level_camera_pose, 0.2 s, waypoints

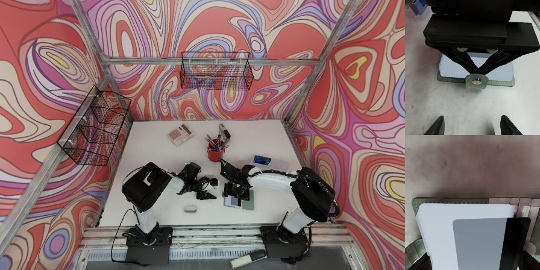R 169 865 298, -4 100 -1, 98 4 -17, 78. L 68 861 317, 84 54 -8, -7 -3 -100, 50. Camera 888, 0 77 63, 100 -1 0
R542716325496600499598504483078 L517715329584554492493497400050

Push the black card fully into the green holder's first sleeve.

R541716325496600499598504483070 L517715329584555493493497400050
